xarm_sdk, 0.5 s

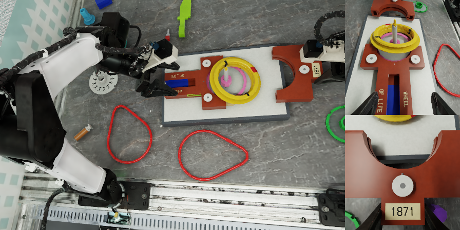R 334 -224 56, 0 52 -86, 100 3 2, 50. L 295 142 110, -5 -79 -61, -100 -1 10, 71. Camera -1 3 712, 31 21 -93, 7 -98 -20
right.set_servo_cartesian([333.8, -223.7, 56.0, 178.4, -31.1, 92.7])
right.set_gripper_position(457)
left.set_servo_cartesian([295.3, 142.2, 110.1, 170.7, -52.0, -82.2])
left.set_gripper_position(647)

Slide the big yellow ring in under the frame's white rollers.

right.set_servo_cartesian([331.4, -235.1, 57.5, 179.3, -31.2, 94.2])
right.set_gripper_position(92)
left.set_servo_cartesian([282.5, 89.7, 117.3, 166.8, -24.9, -81.8])
left.set_gripper_position(431)
